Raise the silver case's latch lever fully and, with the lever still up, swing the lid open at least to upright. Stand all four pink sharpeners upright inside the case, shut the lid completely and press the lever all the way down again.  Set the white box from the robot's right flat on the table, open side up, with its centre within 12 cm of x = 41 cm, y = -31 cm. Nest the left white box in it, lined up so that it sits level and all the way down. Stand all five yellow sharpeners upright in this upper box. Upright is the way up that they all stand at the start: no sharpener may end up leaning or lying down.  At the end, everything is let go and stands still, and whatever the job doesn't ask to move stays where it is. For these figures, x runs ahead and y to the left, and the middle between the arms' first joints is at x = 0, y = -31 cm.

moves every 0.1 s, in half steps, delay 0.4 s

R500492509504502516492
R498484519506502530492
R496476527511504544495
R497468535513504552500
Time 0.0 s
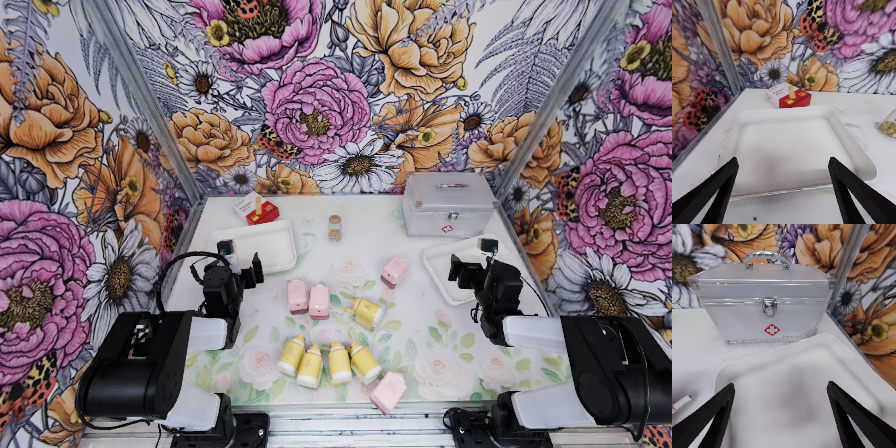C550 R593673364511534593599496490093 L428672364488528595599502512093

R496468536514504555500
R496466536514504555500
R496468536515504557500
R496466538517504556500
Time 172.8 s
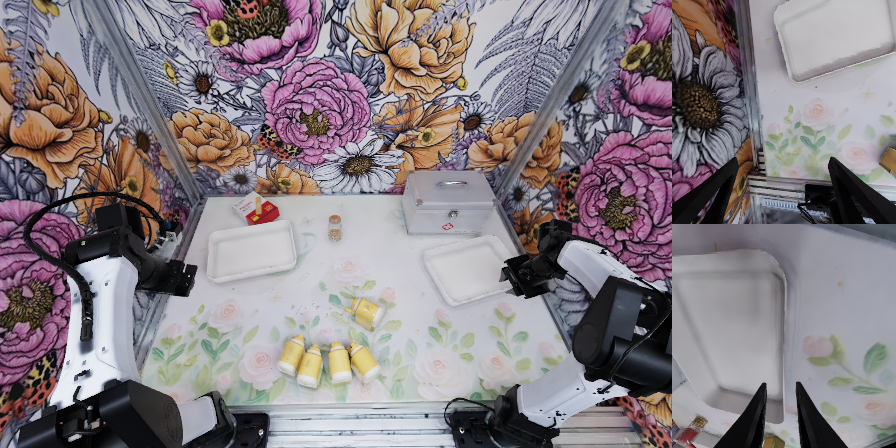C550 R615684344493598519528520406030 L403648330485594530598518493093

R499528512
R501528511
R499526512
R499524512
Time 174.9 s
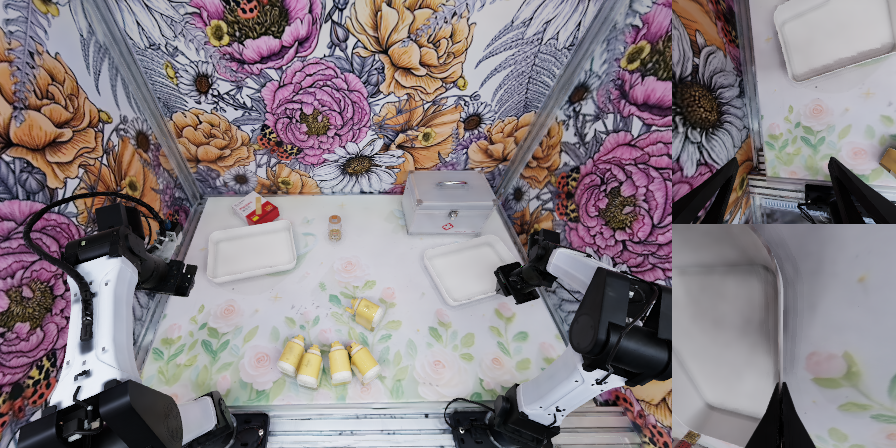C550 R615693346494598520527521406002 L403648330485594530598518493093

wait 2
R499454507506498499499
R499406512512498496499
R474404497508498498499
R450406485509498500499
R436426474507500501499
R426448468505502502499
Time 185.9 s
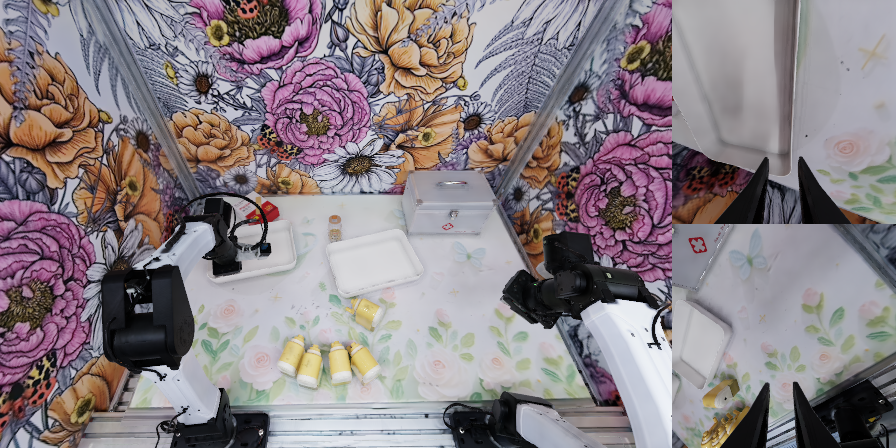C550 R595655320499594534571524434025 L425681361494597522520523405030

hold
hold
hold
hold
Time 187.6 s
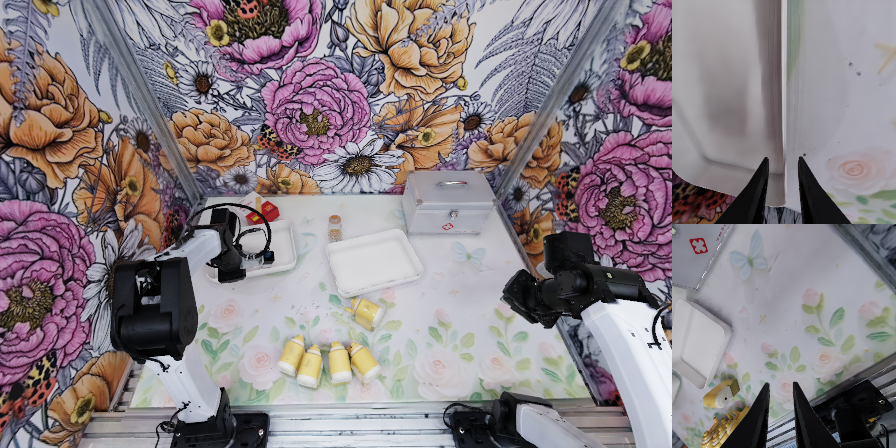C550 R595655320499594534571524434025 L425691361495598520519521404030

L496504500
L496502500
L495502498
L496504497500498500469
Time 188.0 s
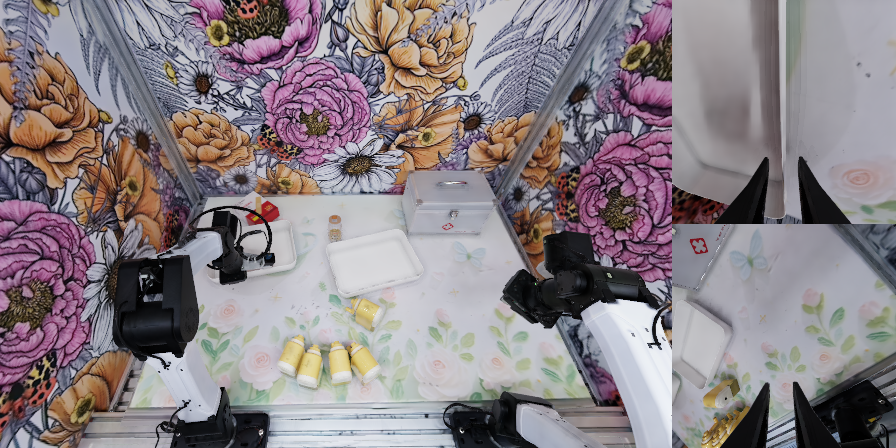C550 R595655320499594534571524434025 L425694361495598521519521404030

L496504497500498500469
L496502497500498500488
hold
hold
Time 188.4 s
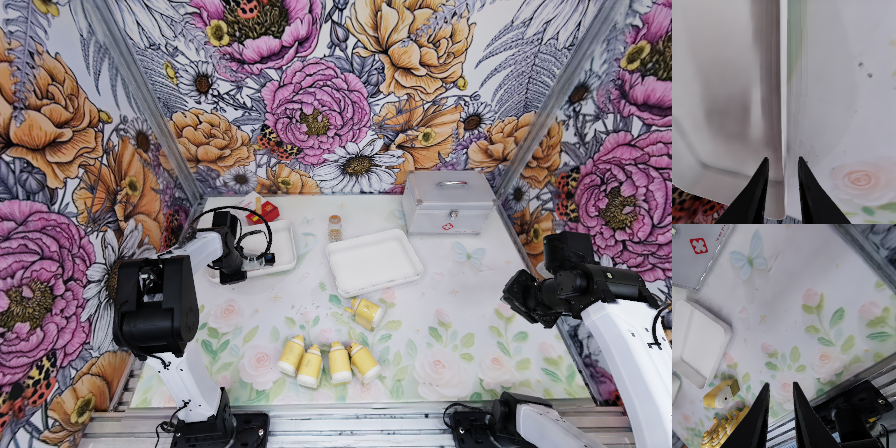C550 R595655320499594534571524434025 L425694361495598521519522404021

hold
hold
hold
hold
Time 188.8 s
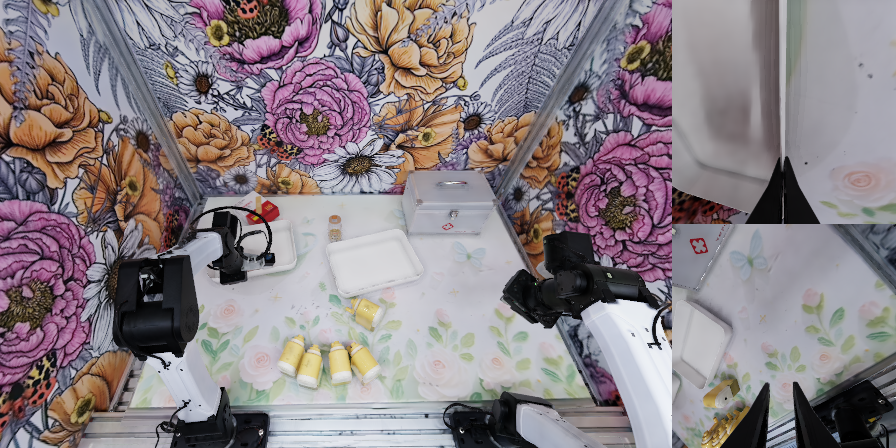C550 R595655320499594534571524434025 L425694361495598521519522404002

hold
L498452501504498500498
L498402505510498502498
L498356501512498501498
L499314503517498503498
L498342510519498502498
L505358497514498502498
L514376479505498502498
L539386476
L557384480510496502498
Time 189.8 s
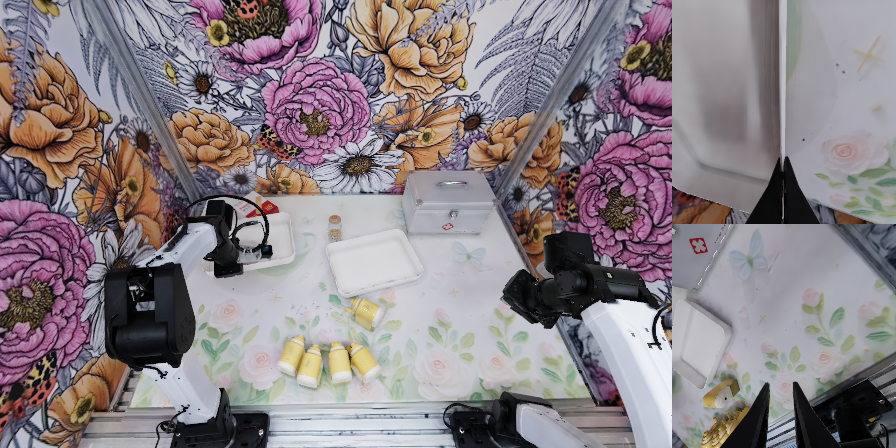C550 R595655320499594534571524434025 L425679361495597523519523405002

L581404484513496500498
L588424488513494500498
L579440492513492503498
L574454501511490504498
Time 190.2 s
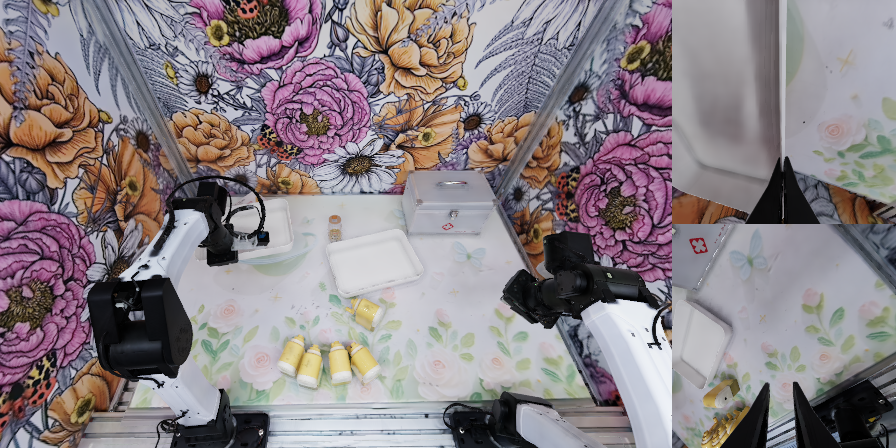C550 R595655320499594534571524434025 L428666359494597523519523405002

L575464507511488504498
L577474511509488504498
L580478513509488504498
L581478511509488504498
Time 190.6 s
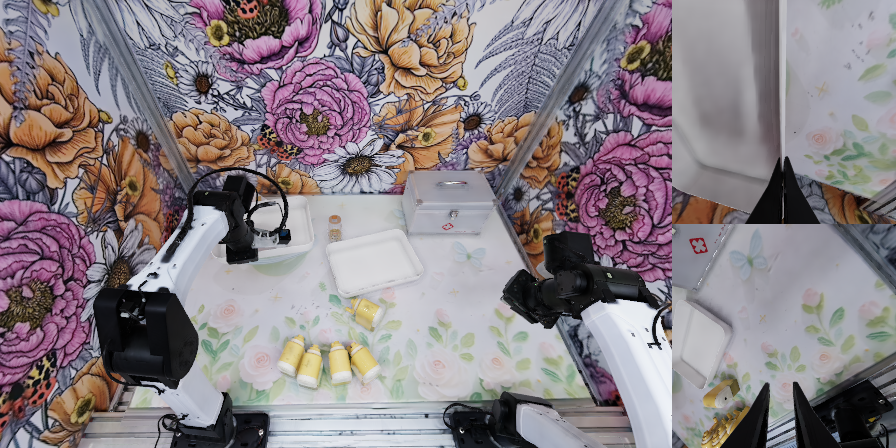C550 R595655320499594534571524434025 L442660356495597522517523404002

L579468510511488504498
L579464510514488502498
L580468509514488502498
L578472508515488504498
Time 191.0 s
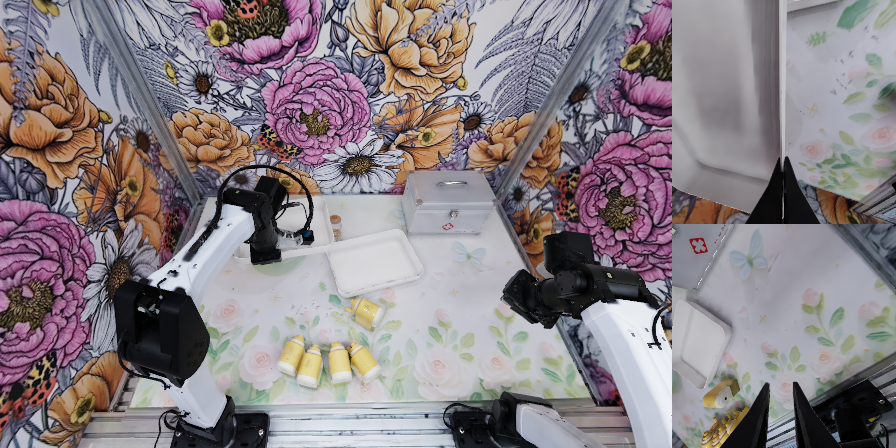C550 R595655320499594534571524434025 L456660356493597522516522404002

L580478509513488504498
L580480509515488504498
L579480510514488502498
L578484508514488502498
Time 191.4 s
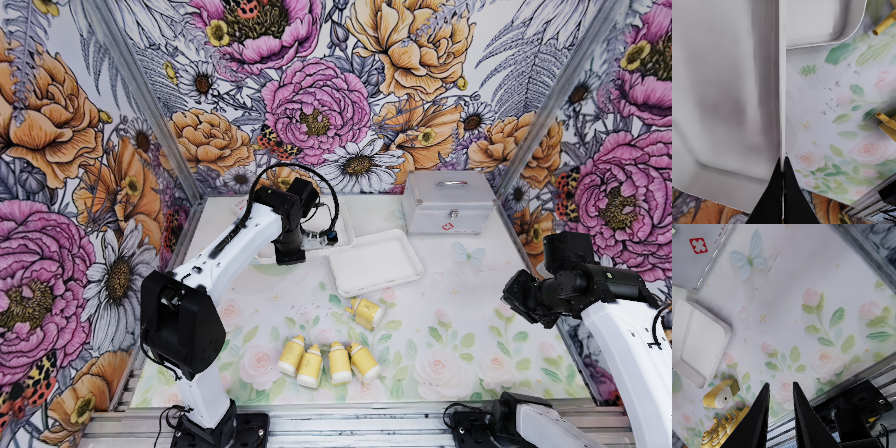C550 R595655320499594534571524434025 L470660355492597523517524404002

L580486509514488502498
L576488509514488502498
L554484509513490503498
L540484509513490503498
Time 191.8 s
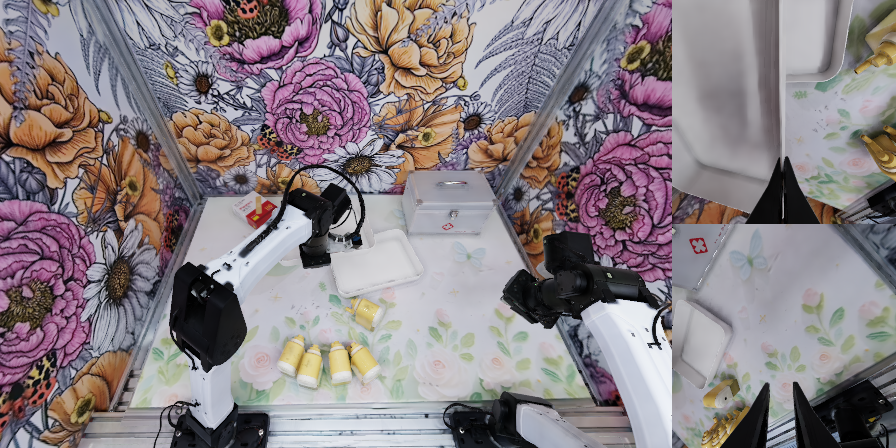C550 R595655320499594534571524434025 L484661354490597524517525405002

L534482510513490503498
L533482513513492503498
L531484513513492503498
L529482508513494503498
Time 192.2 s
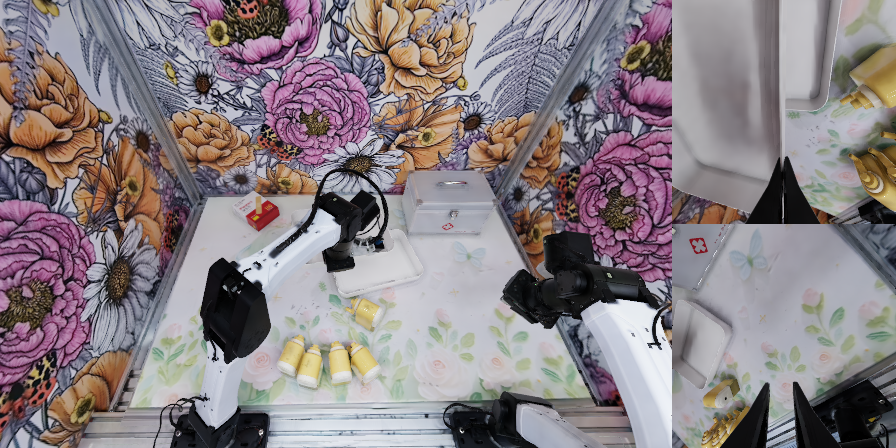C550 R595655320499594534571524434025 L496664354489596524518526405002

L524480508513494503498
L520478508513494503498
L519478511513496503498
L519480511513496503498
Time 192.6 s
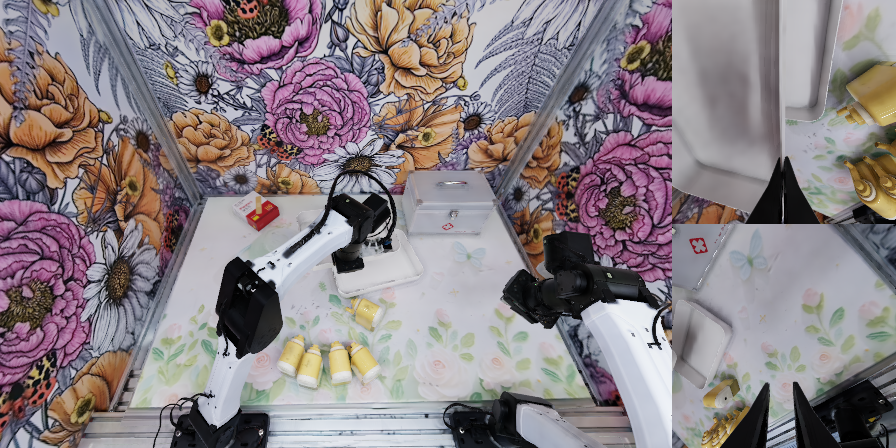C550 R595655320499594534571524434025 L501666354487596524520526406002

L519480511513496503498
L512478510512496501498
L507476510512496501498
L503474510512496501498
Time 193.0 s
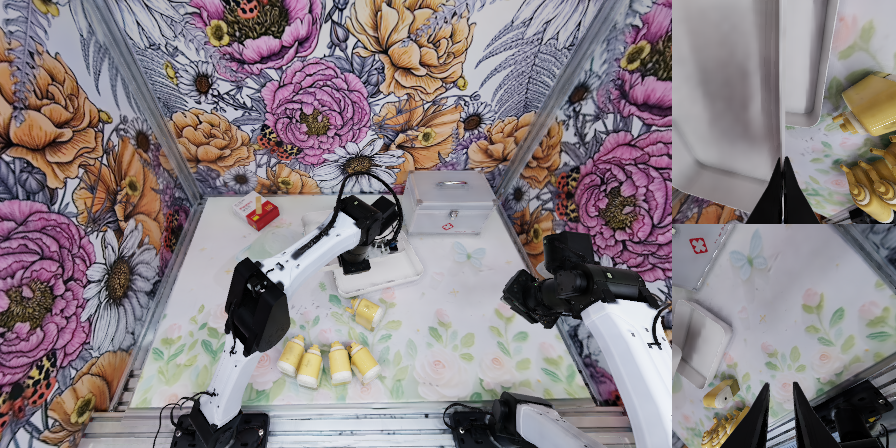C550 R595655320499594534571524434025 L504666354486596524520527406002

L504474512512496501498
L504474512513496500498
L504474512513496500498
L503478510512498501498
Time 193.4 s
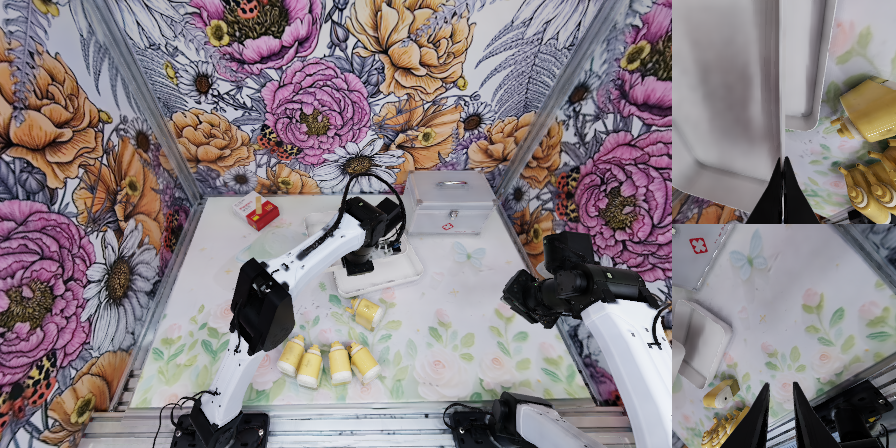C550 R595655320499594534571524434025 L506667353486596524520527406002

L502480508509498500498
L501484506
L499492503
hold
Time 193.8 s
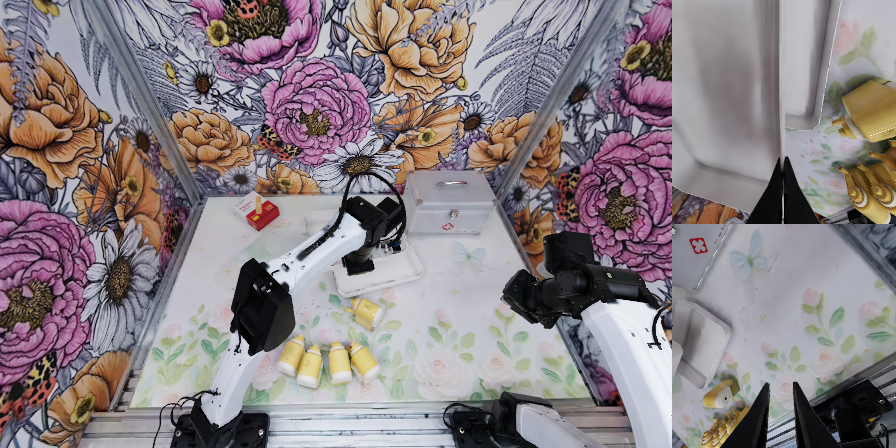C550 R595655320499594534571524434025 L506666354485595526521529407002

hold
hold
hold
hold
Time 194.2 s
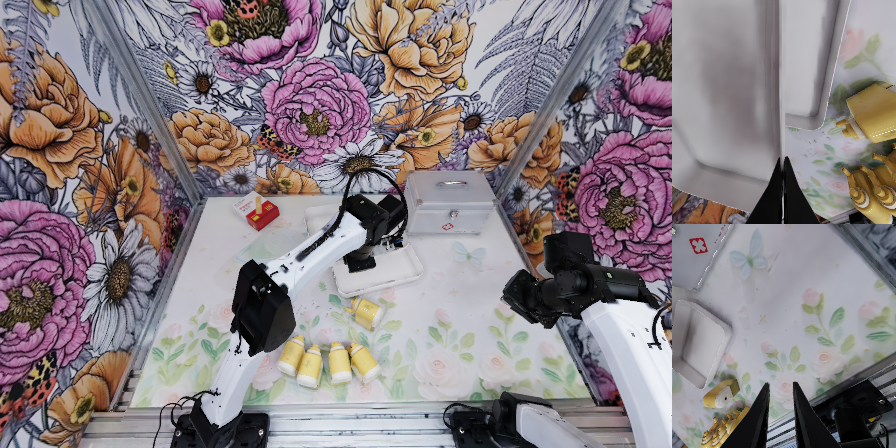C550 R595655320499594534571524434025 L506664355485594530522532408002

L519524493499502503498
L538546486498502505498
L538548486
L547562486498500505498
L547562487501498506498
L536546496504496503498
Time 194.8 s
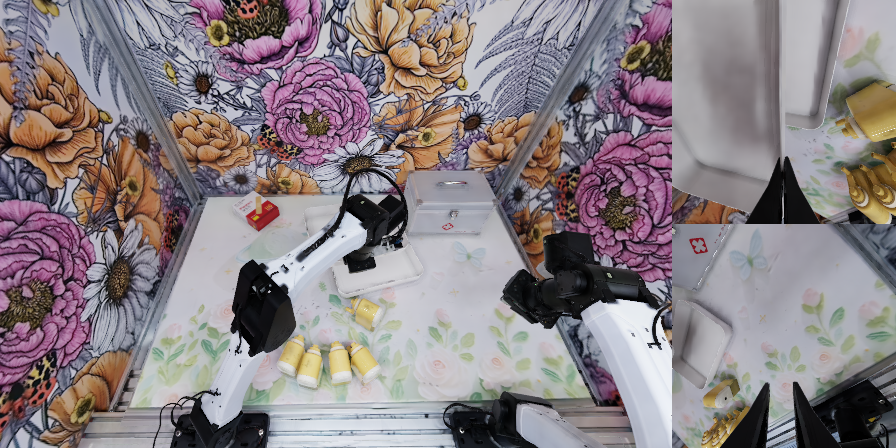C550 R595655320499594534571524434025 L507664354484594529522532408002

L536546496
L533544495503496501498
L530544496
L529548495500496500498
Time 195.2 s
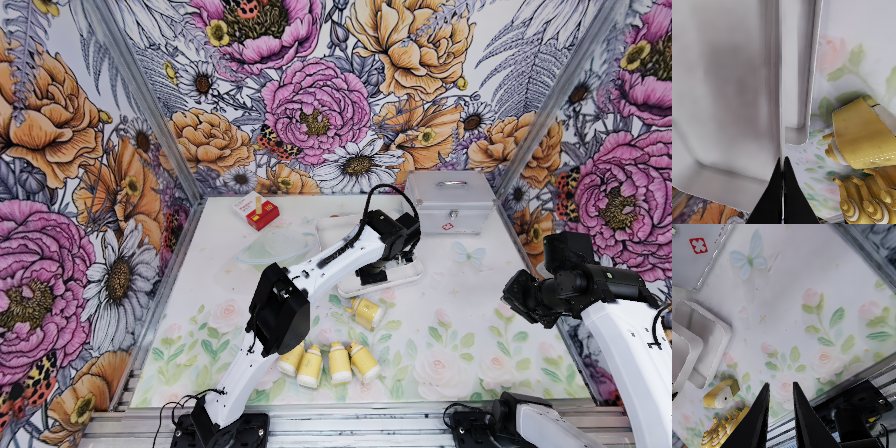C550 R595655320499594534571524434025 L514673351481594528518531407002

L522546496497498495498
L519538497496498493498
L513530498496498491498
L505532497491498487498
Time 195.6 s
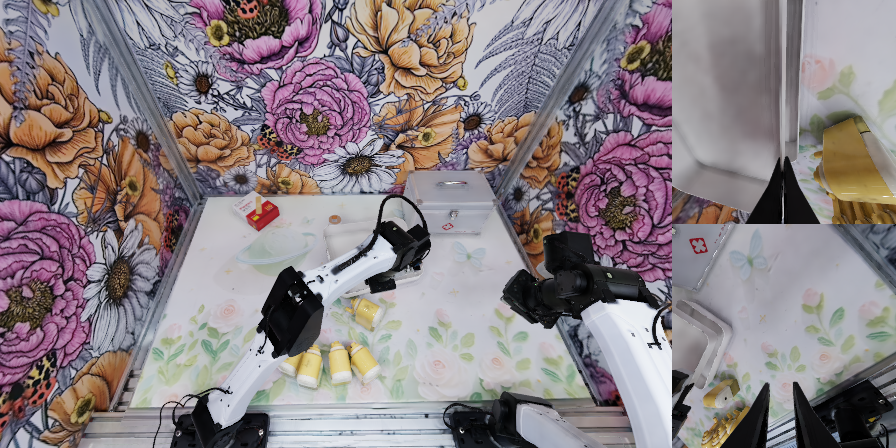C550 R595655320499594534571524434025 L520680349480594528519532407002

L500534496487498482498
L500530496485498479498
L503506501488500477498
L499504503490500480498
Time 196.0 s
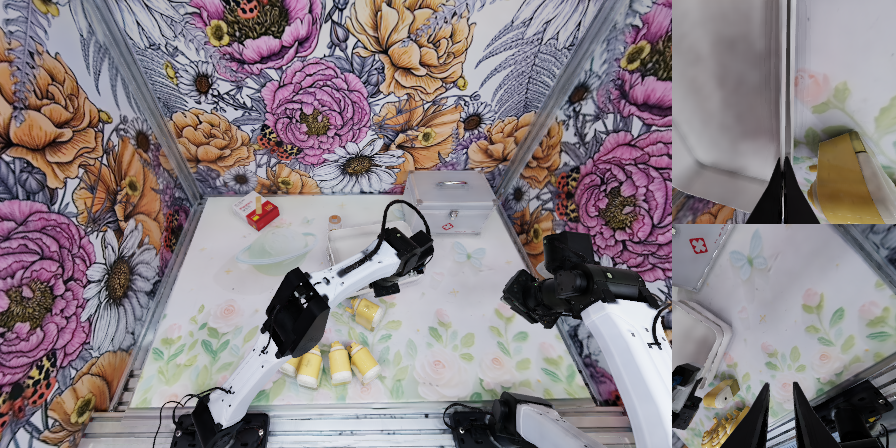C550 R595655320499594534571524434025 L523684349482594529520532407002

L498510501490500485498
L497514499492500488498
L497514499493500490498
L497512499494500492498
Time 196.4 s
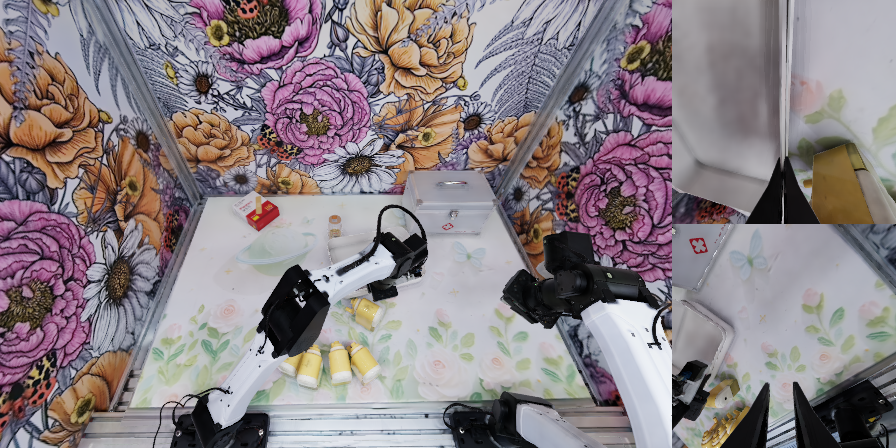C550 R595655320499594534571524434025 L523689348488596524523526406002

L497512499492500493498
L496512500493500495498
L496512500493500495498
L496512500493500495498
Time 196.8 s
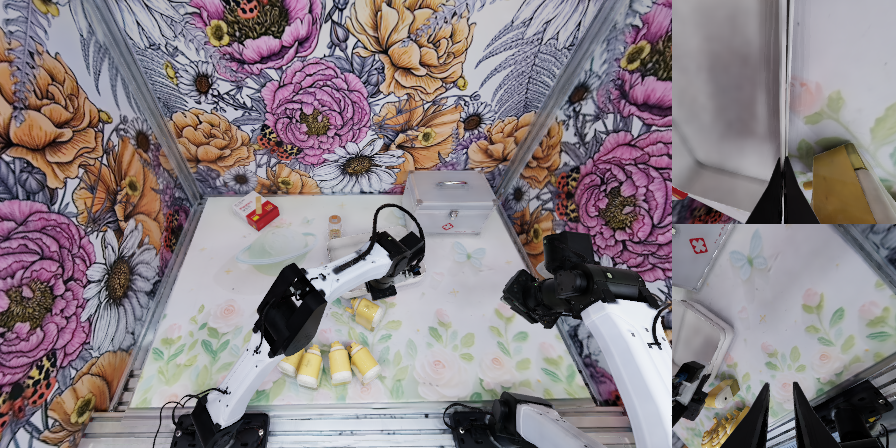C550 R595655320499594534571524434025 L523689348491597523523525406002

L497512499495500494498
L497512499
L496512497497502499514
L496512497496500502514
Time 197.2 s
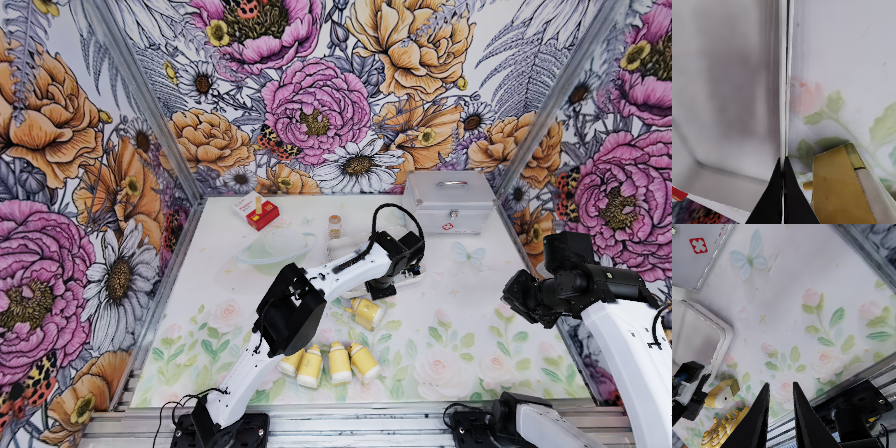C550 R595655320499594534571524434025 L523689348492597522524524406002

L496512497496500502512
L496512491495502503500
L496512491495502503500
L496512491495502503500
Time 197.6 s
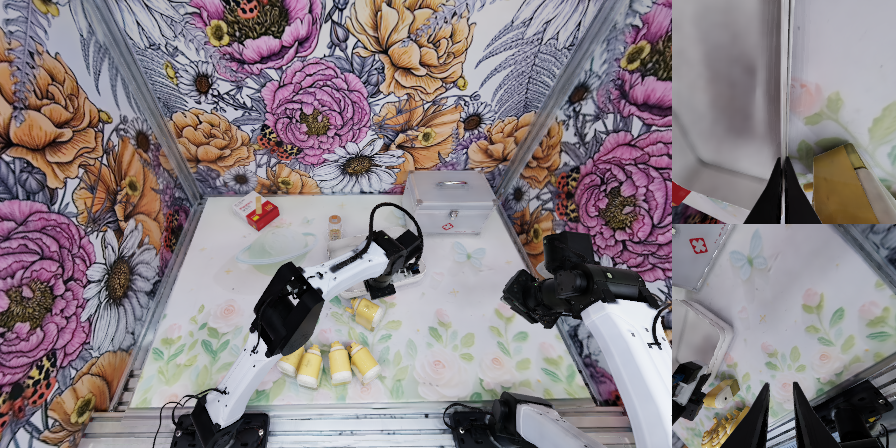C550 R595655320499594534571524434025 L523689349495597522525523406009

L496512491495502503500
L496512491495502503500
L496512491495502503500
L496512491495502503500
L496512491495502503500
L496512491495502503500
L496512491495502503500
L496512491495502503500
L497468486495502503500
L497424481496502504500
L498396474495496503500
L496386466496492502500
L485428447493478504500
L475462432489466505500
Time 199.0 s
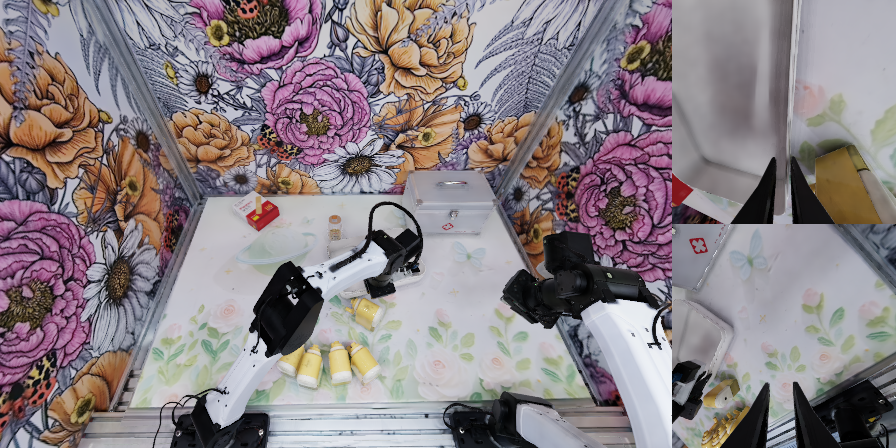C550 R595655320499594534571524434025 L523688349495597523525523406016

L476478425492458502500
L479472428496452497500
L483462435501448493500
L489458443505446488500
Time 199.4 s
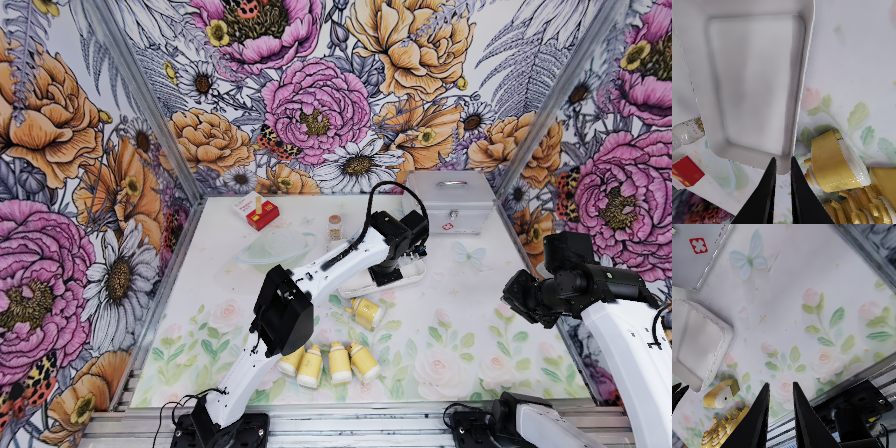C550 R595655320499594534571524434025 L525673349498597524532523408016

L488464444505444488500
L488470444504444489500
L488470445505444488500
L489470447505444488500
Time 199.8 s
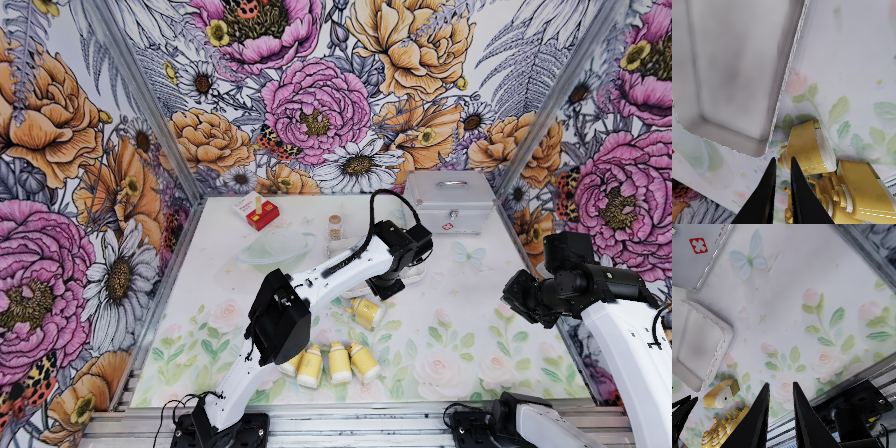C550 R595655320499594534571524434025 L522673339493598520551520416016

L488468445505442488500
L489468447505442488500
L487470446505442488500
L487472446505444488500
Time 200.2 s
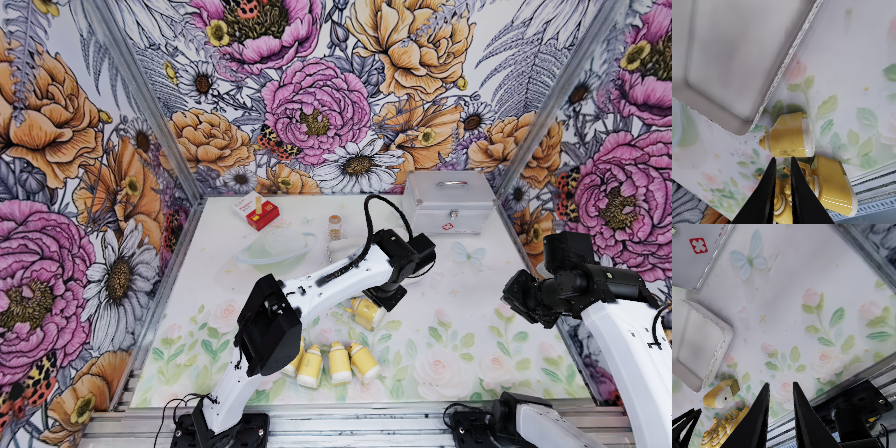C550 R595655320499594534571524434025 L521671331493598518572518433016

L486472445506444490540
L487472446506444490540
L487472446506444490521
L483474448504442491500
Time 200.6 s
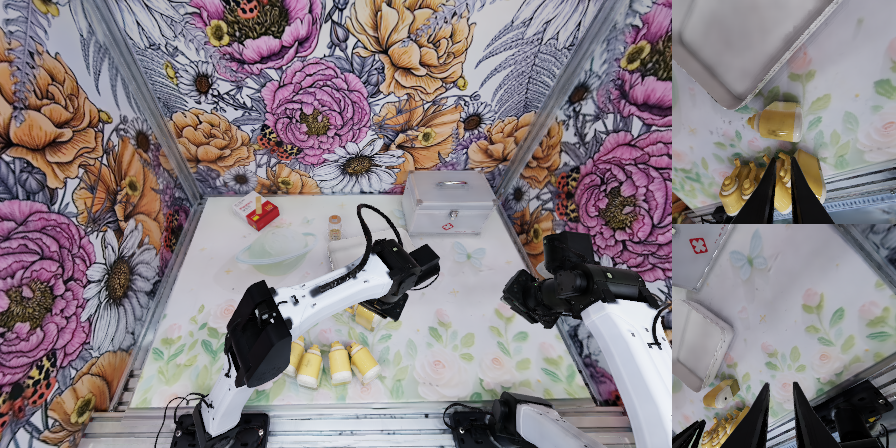C550 R595655320499594534571524434025 L520670324493598518588515454016

L480474447504442491500
L479474448505442493500
L477474445505444493500
L477474445505444493500
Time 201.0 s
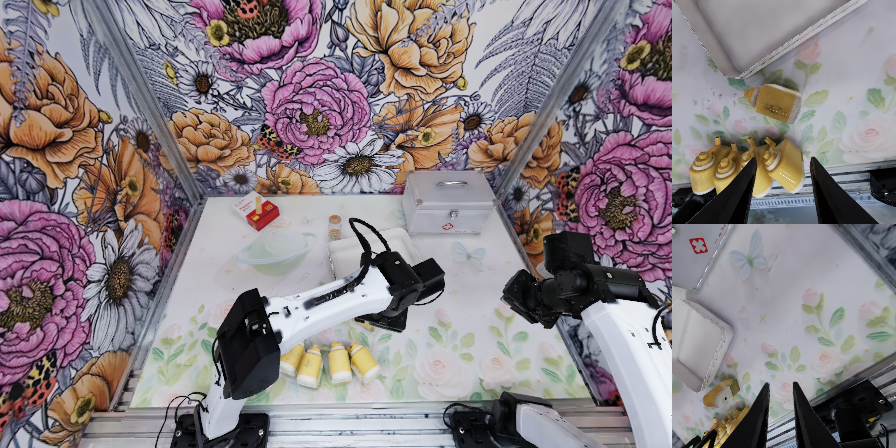C550 R595655320499594534571524434025 L519668316494598518597510479055

L472476445504444494500
L473476446504442496500
L471476447504442496500
L471478445503442496500
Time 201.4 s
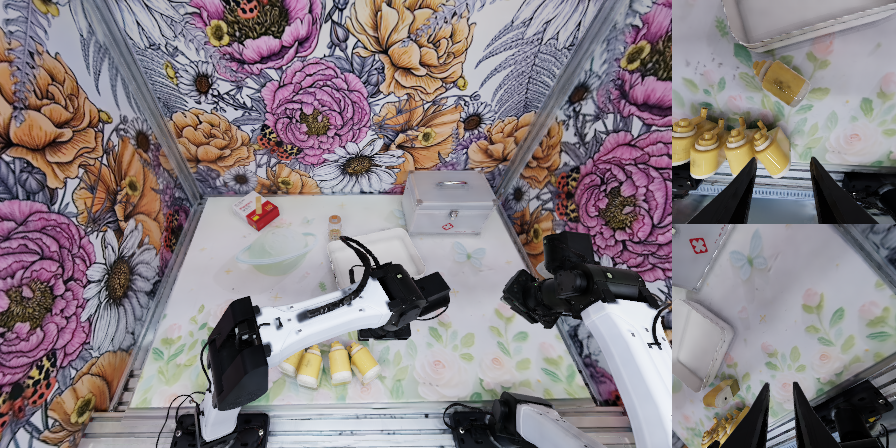C550 R595655320499594534571524434025 L519667309495598518600504505055

L467484447504444498500
L466490450502446499500
L469506464502460504500
L473518478502474508500
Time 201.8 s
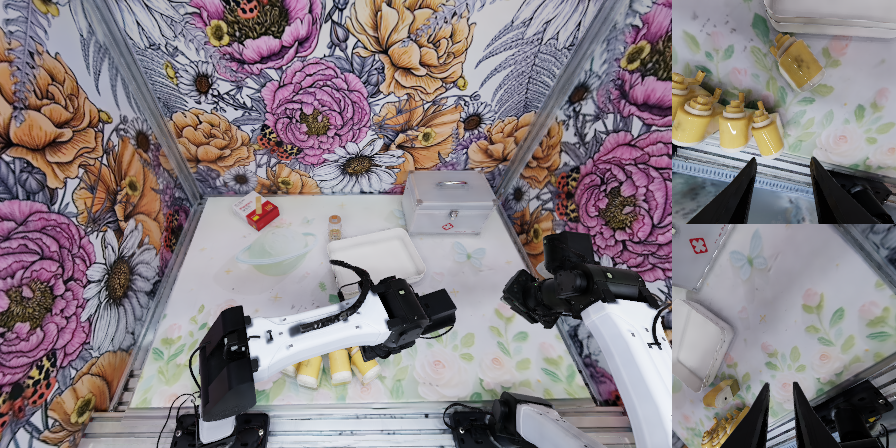C550 R595655320499594534571524434025 L519665301496598518595498531055

L479522488501486511500
L484520490500492509500
L487520491500496509500
L485524492501498511500
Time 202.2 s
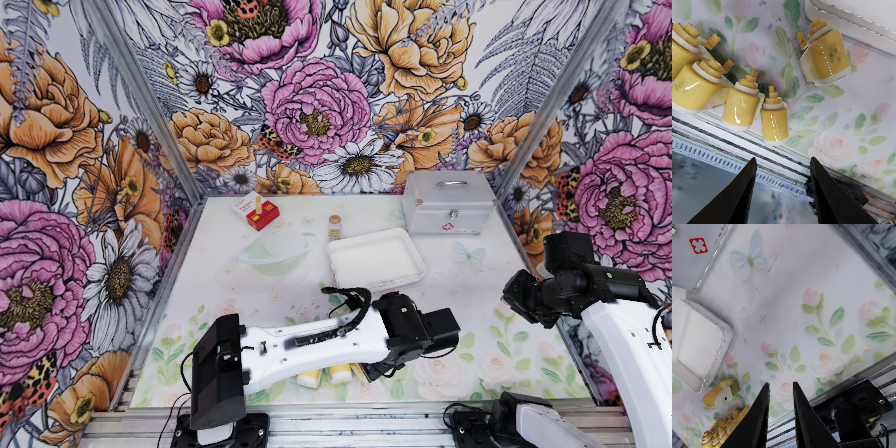C550 R595655320499594534571524434025 L517666295495598517585496552055

L487524491499500512500
L487524491500500513500
L487526491500500513500
L484524490498500514500
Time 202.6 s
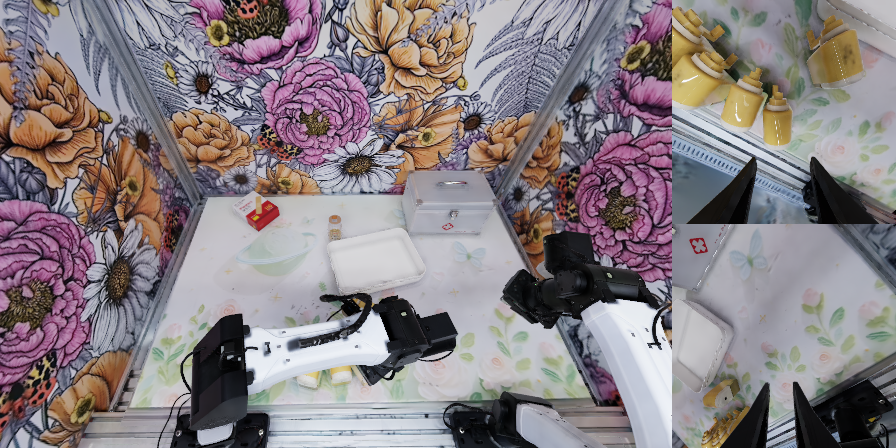C550 R595655320499594534571524434025 L517669294494598517583495556055

L481518489498502514500
L484512490500502513500
L481510489500502513500
L481510489500502513500
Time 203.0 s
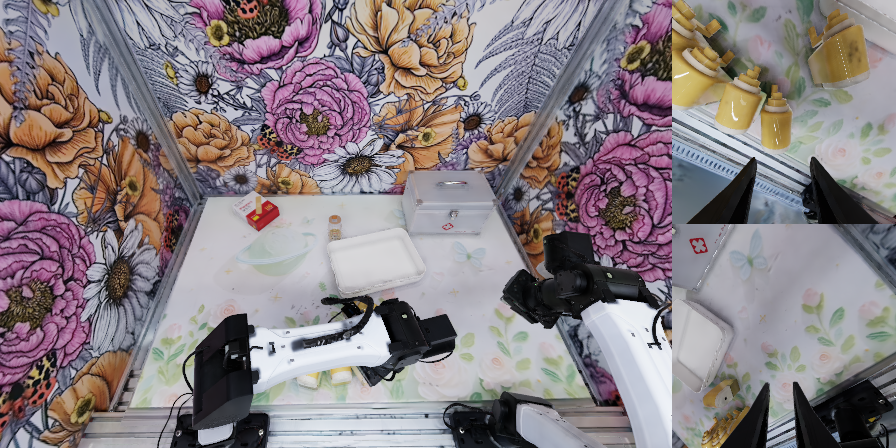C550 R595655320499594534571524434025 L517671294494598517582495557055

L481510489500502513500
L482508491500502513500
L482504496501500511500
L487500500501500506500
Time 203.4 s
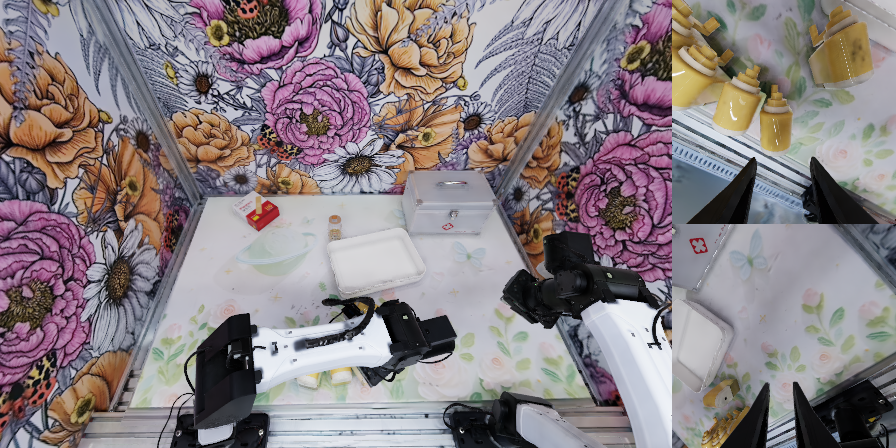C550 R595655320499594534571524434025 L517672294494598517582496557055

L492496502
L495498503
L498498501
L501498502
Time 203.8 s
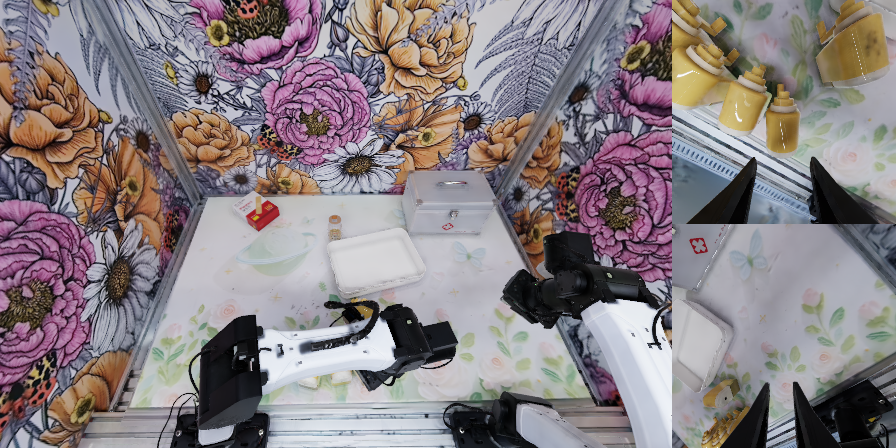C550 R595655320499594534571524434025 L516674293490598516583500556055

L501496502
L503496501
L503496501
L503496501
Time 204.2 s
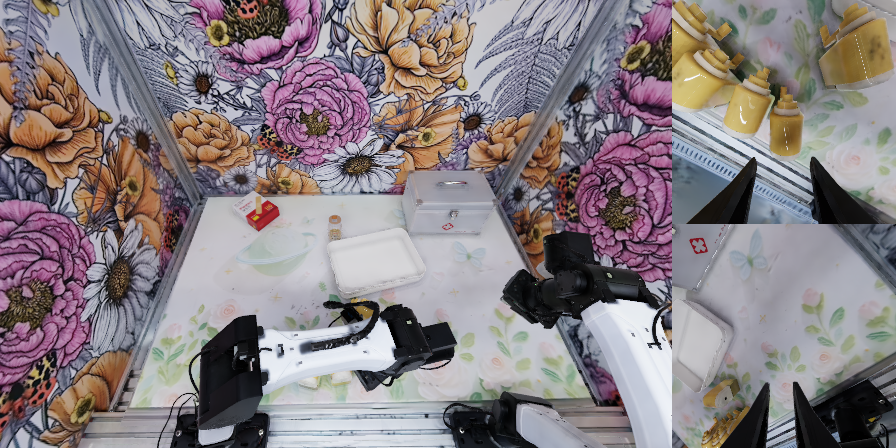C550 R595655320499594534571524434025 L515674293487598516583501556055

L503496501
L503496501
L503496501
L503496501
L503496501
L503496501
L502496499
L502496499
hold
L504520500499502498507
L506542499499502498507
L504542498
L506548499500504500500
L511548499
L511554499
L508544498
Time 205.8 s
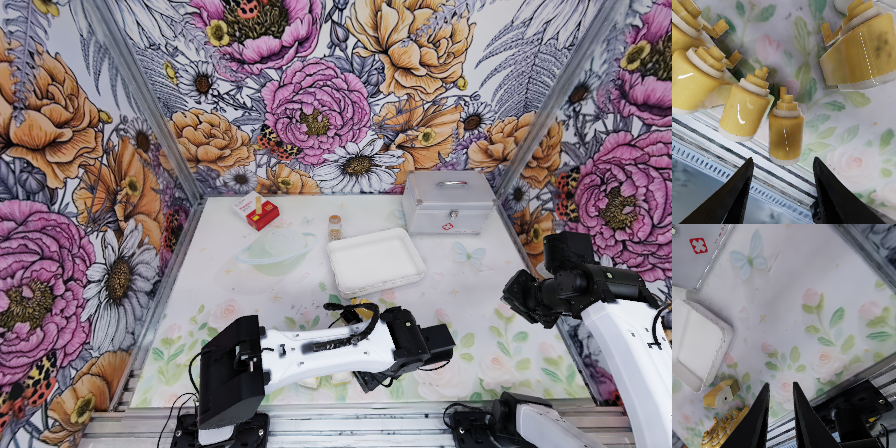C550 R595655320499594534571524434025 L515676293488598517583501556062

L508542498
L505544497500506504500
L502548495498506505500
L500548496499506507500
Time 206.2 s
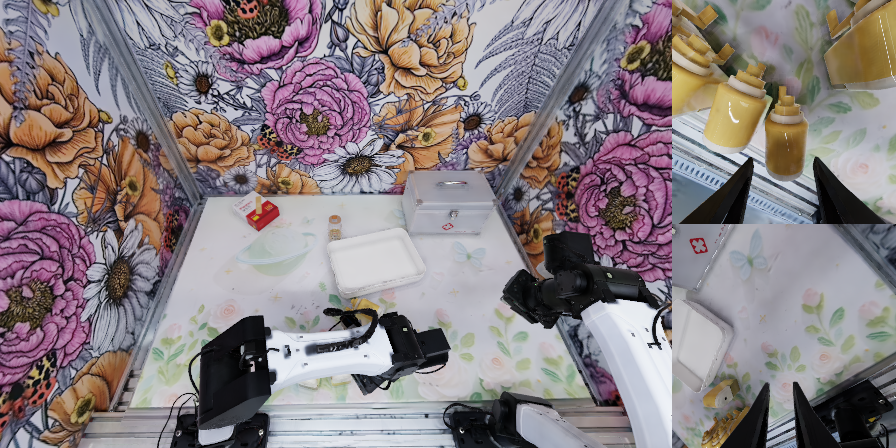C550 R595655320499594534571524434025 L515681293489598517583499556062

L501546497498506505500
L501544497498506505500
L500546496499504507500
L500540496499504507500
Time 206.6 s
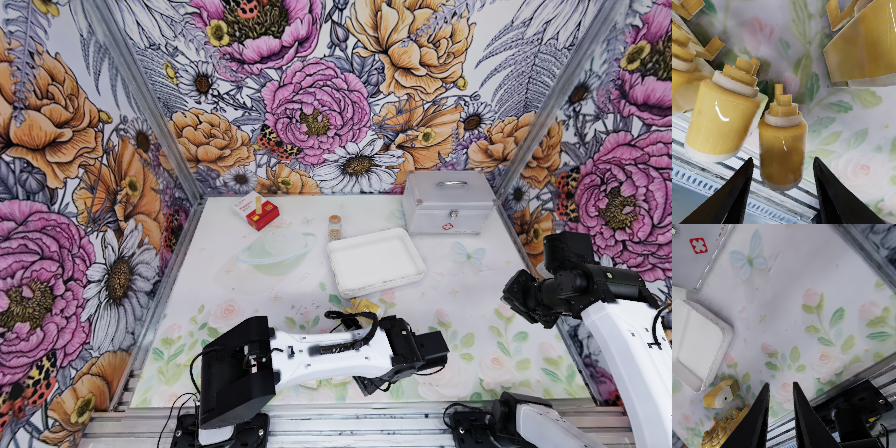C550 R595655320499594534571524434025 L516684293491598517583498556062

L498534496499504507500
L496528497499504507500
L496526497499504507500
L494526496497504508500
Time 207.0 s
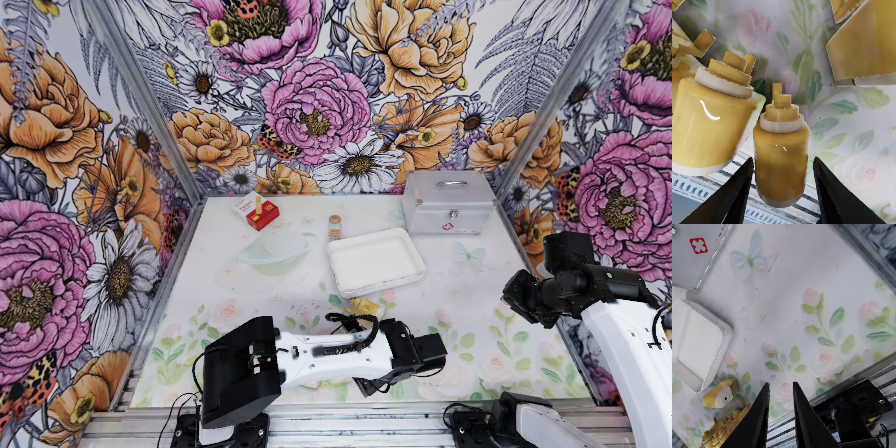C550 R595655320499594534571524434025 L516687293491598518584497555062

L494526496497504508500
L494522496499502507468
L496514497500502504468
L499504498500500500482
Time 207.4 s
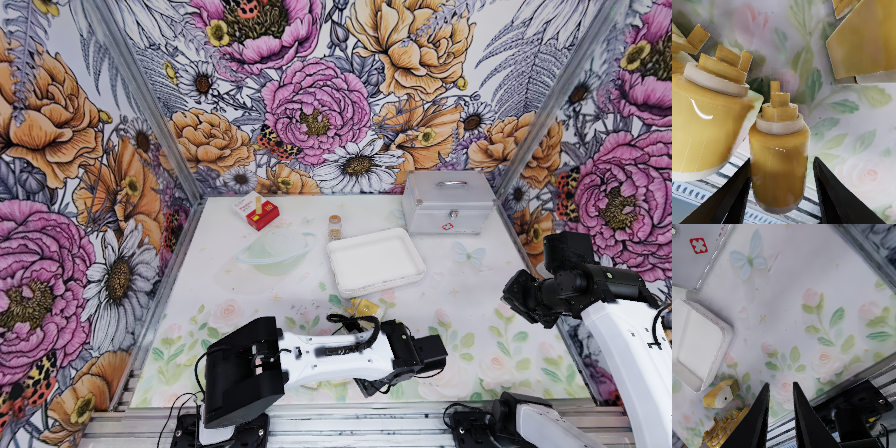C550 R595655320499594534571524434025 L517688293492598518584497555062

L499504498498500501483
L499504498498500501483
L500504500
hold
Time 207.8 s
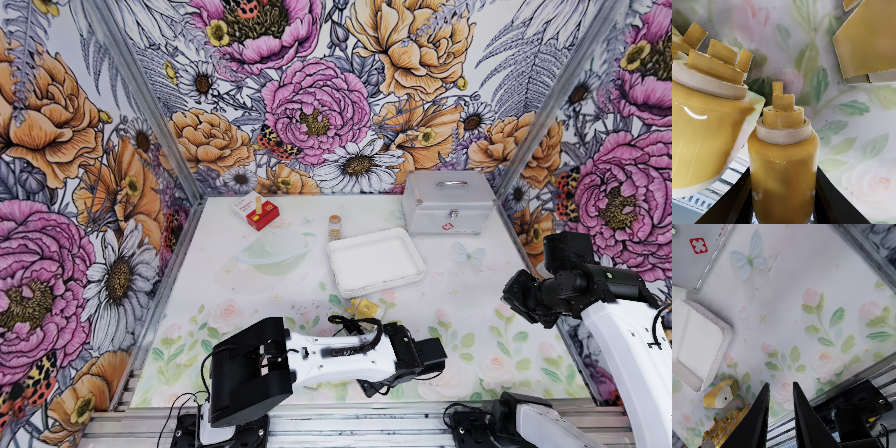C550 R595655320499594534571524434025 L516690293489598517584500554048

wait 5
L501504497
L502454499500500496490
L504406500503500492490
L502358504504500489490
L500320509506500486490
L490350507506500486490
L473348518509504487490
L460350531512506487490
L460342567515508486490
L468370561516506483490
